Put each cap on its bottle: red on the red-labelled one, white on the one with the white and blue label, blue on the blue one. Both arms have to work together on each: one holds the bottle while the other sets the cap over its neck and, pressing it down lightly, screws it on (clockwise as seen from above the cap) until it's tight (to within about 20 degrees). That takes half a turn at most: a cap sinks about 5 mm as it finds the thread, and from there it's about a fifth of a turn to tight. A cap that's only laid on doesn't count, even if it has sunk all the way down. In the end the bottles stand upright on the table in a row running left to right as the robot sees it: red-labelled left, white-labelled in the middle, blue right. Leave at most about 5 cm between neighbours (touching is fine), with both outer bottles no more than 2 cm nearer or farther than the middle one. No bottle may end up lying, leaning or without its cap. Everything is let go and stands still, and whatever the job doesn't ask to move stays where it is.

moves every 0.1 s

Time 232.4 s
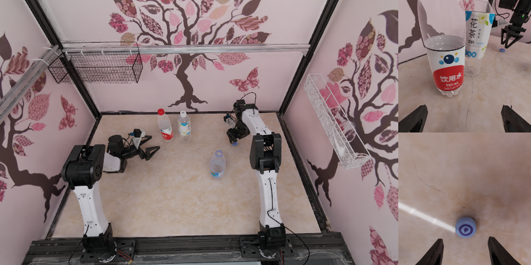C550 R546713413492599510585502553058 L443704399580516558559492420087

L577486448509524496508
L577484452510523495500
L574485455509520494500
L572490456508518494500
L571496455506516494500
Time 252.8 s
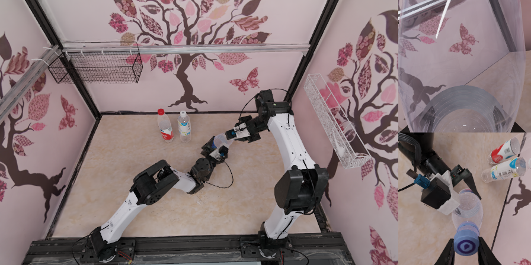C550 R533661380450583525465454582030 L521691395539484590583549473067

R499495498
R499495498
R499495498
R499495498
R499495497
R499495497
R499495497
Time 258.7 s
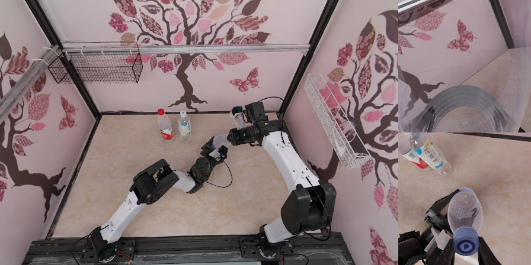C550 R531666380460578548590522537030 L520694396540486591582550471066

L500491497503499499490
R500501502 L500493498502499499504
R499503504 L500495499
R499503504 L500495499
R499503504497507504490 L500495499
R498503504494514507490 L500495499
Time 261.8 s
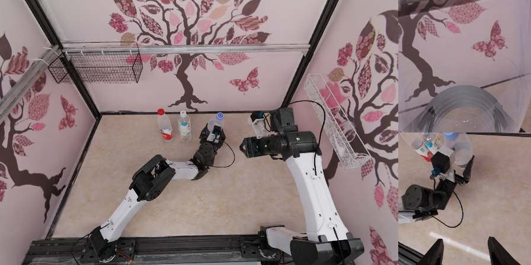C550 R543650355463578551592523532057 L514683413514487598598517488066

R506507480498496499500 L456558555471476480490
R502506491499497500500 L465565537476482487504
R501504498 L474569522481487494500
R500502501 L483567509486492500500
R500500503 L488558505489495502490
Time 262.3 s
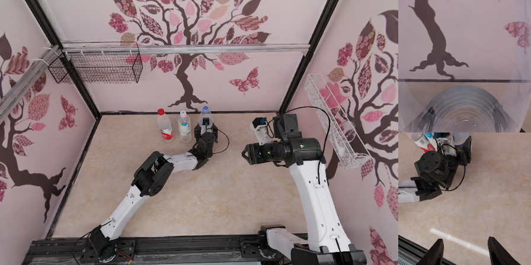C550 R544652351462579549592523533057 L505695424497505600600499503066

R500500503 L490541503492496502490
R500500503 L492527503495497502504
R500500503 L492521502496497502500
R501500503 L492521503496497502500
R500500503 L492521503496497502490
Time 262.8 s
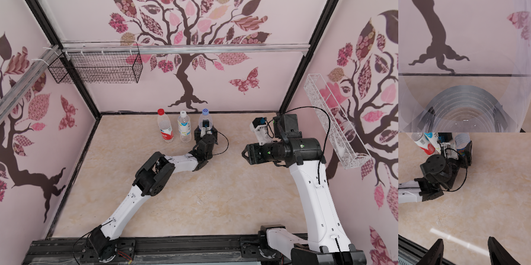C550 R544652351462579549591523533057 L505699424496507600600499504066

R500500503 L492521503496497502490
R500500503 L492521503496497502504
R500500503 L492521502496497502500
R500500503 L494520502496498503500
R500500503 L494516501496498503490
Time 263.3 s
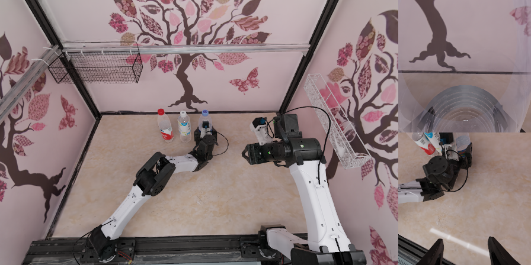C550 R544652351462579549591523534057 L504701424495508600600499505066

R500500503 L495512502497499502490
R500500503 L495509502498499501504
R500500503 L495508502
R500500503 L495508502
R500500503 L495508502498499501490
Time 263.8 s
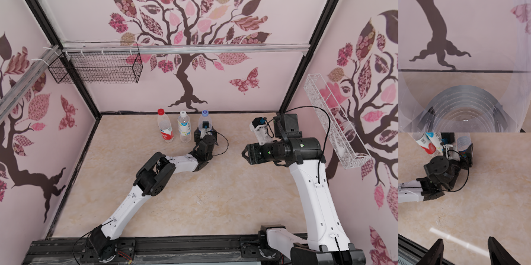C550 R544652351462579548591523535057 L504702424495509599600499505066

R500499502 L496508502
R500499502 L495508502498499502504
R500498501 L495508502
R500498501 L495508502
R500498501 L496508502499499502490
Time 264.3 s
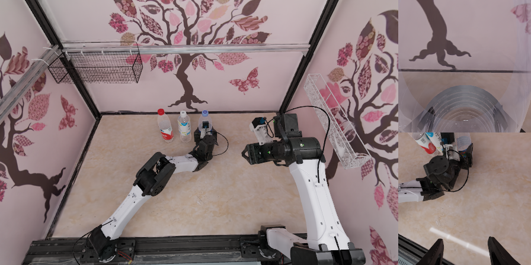C550 R544652351462579548591523535057 L504702424495509599600499505066

L496508502
L496508502499499501504
L496507502
L496506502
L496505502499499501490
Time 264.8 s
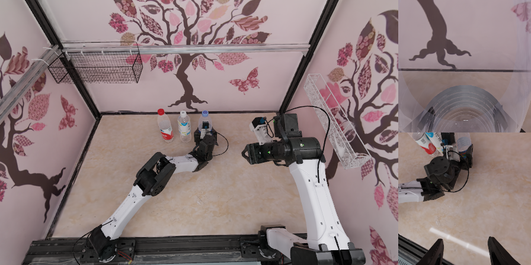C550 R544652351462579548591523535057 L504702424495509599600499505066

L496505502
L496508502499499501504
L496511502
L496513502
L496513502501499500490
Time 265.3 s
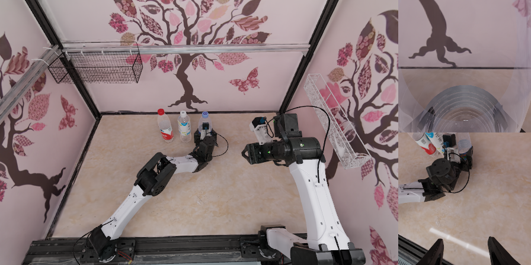C550 R544652352462578549591523535057 L504705424495510599600500505066

L496510502
L496506502502499499504
L496502502
L496503502
L496503502
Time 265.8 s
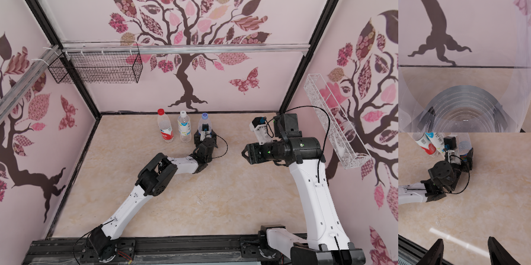C550 R544652352462578549591523535057 L504707424495509599600499505066

L496503502
L497503502
L496503502
L497503502
L497503502
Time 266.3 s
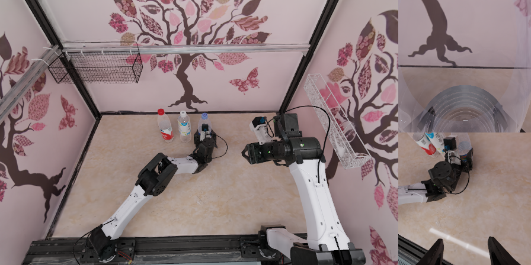C550 R544652352462578549591523535057 L503707424495509599600499506066

L497503501
L497503501
L497503501
L497503501
L497503501
L498503501
L498503500
L499503500
L499503500
L499503500
L499503500
L499503500
L499503500
L499503500
L499503500
L499503500
L499503500
L500503500499500501514
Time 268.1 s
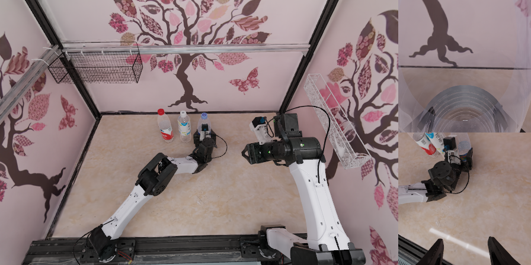C550 R544652352462578549591523535057 L503707425494508599600499506068

L500503500
L500502500
L501499499500500501491
L502496499500500500491
L502496499500500500494
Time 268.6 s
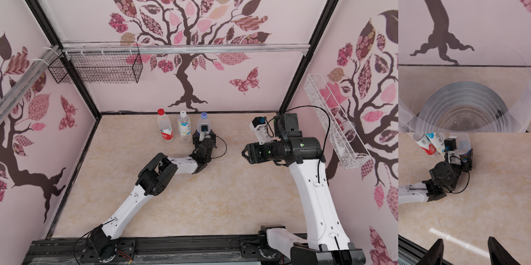C550 R544652352462578549591523535057 L502708425493509599600500507071

L503496499
L503496499
L503496499
L503495499500501499521
L503495499500501499521
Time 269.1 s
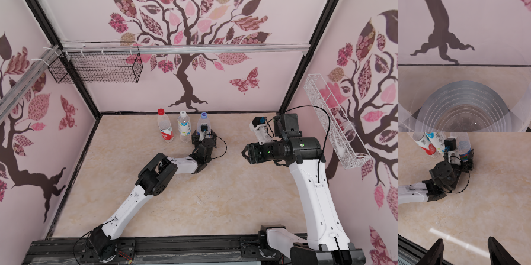C550 R544652352462578549591523535057 L502709425493509599600501507085

L503495499500501499512
L503495499
L503495499
L503494499
L505494490501500499500
L506493482
L505491470501499499500
L506484462502499498500
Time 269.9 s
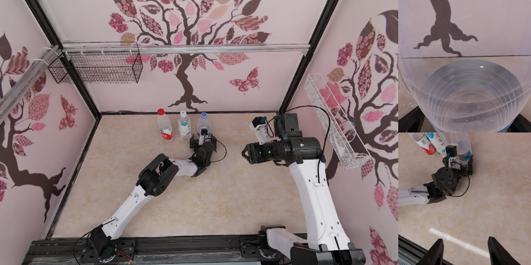C550 R544652352462578549591523535057 L500715420491513599599506508090

L509469459504500495500
L509459461506501493500
L506460470506501492500
L503463477506501492500
L503468487505501493500
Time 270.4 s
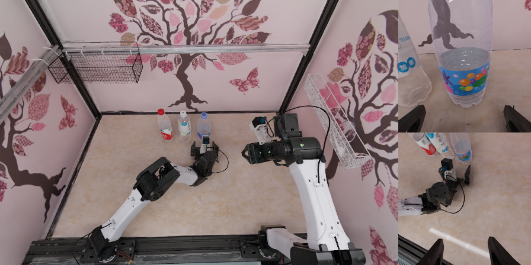C550 R544652352462578549591523535057 L502713408493513599600507507090

L503471492505500493500
L505472496504500493500
L505472496504501494500
L506473496504501494500
L506473496504501494500
L506473496504501494500
L506473496504501494500
L506473496504501494500
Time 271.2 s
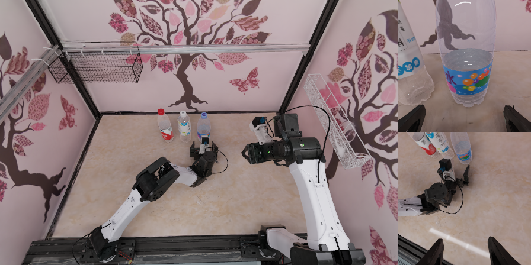C550 R544652352462578549591523535057 L501712407492512599600505507090

L506473496504501494500
L505475496504501495500
L504483497502501496500
L501495498
L499503499
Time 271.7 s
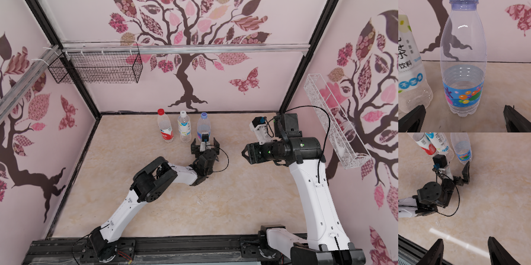C550 R544652352462578549591523535057 L503704407494508599600499506090

L499506499
L499505500
L499504500
L499504500
L499504500
L499504500
L499504500
L499504500
L500503500
L500503500
L500502500
L500502500
L500502500
L500502500
L500502500
hold
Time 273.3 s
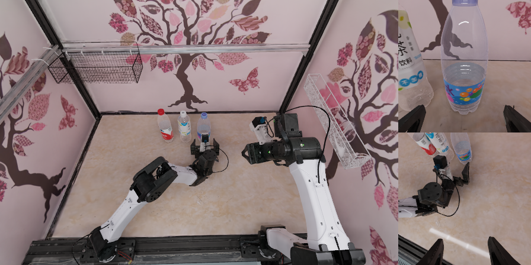C550 R544652352462578549591523535057 L503705406494509599600500506090

hold
hold
hold
hold
hold
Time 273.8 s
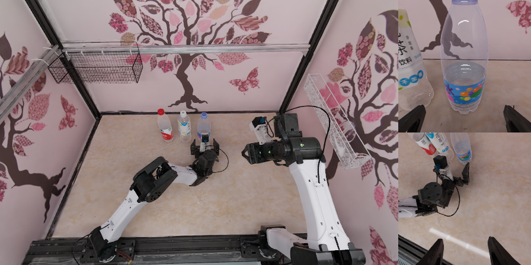C550 R544652352462578549591523535057 L503705406494509599600500506091

hold
